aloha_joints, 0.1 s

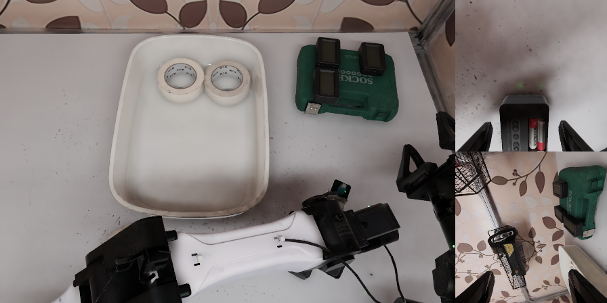R joints -15 32 18 5 -14 101, 283 -343 233, 99 -2 -14, -14 24 -96, 77. L joints -75 138 117 -57 -11 -43, 165 -182 42, 24 -14 -96, -51 -86 0, 73. Camera 0 2 729, 47 -5 -88, -4 -100 4
[-1.308, 2.404, 2.033, -1.001, -0.193, -0.757, 0.79, -0.267, 0.551, 0.323, 0.081, -0.247, 1.761, 0.83]

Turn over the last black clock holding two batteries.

[-1.300, 2.418, 2.007, -0.953, -0.194, -0.770, 0.79, -0.267, 0.551, 0.323, 0.081, -0.247, 1.761, 0.83]
